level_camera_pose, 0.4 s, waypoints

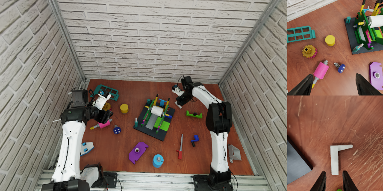R 297 855 604, -8 97 23, 81 -6 58, 29. L -175 655 401, 37 74 57, 84 0 -54, 71. Camera 905, 3 79 61, 100 -4 0
R574714401492597523581494558029 L456664350537574557584500446071

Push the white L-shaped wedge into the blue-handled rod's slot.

R573723403489597523580495559029 L456664350537574557584500446072
